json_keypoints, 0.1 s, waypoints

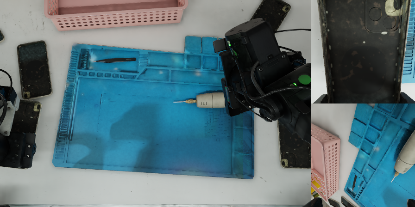R 299 -144 171, 52 19 -83, -80 -23 -55, 86. L 167 282 78, 21 -4 -98, -11 -99 2, 70. Camera -5 -6 859, 32 0 -95, 0 -100 0
{"right": {"points": [236.6, -166.8, 271.3, 341.4, -131.6, 200.6, 256.5, -156.2, 142.1]}, "left": {"points": [140.9, 287.0, 194.8, 161.6, 237.0, 78.6, 171.7, 326.6, 76.8]}}

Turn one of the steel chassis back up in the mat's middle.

{"right": {"points": [224.4, -170.3, 275.5, 337.9, -122.7, 229.4, 270.0, -155.1, 153.2]}, "left": {"points": [138.9, 272.2, 240.4, 162.0, 218.1, 133.0, 171.0, 265.5, 122.4]}}
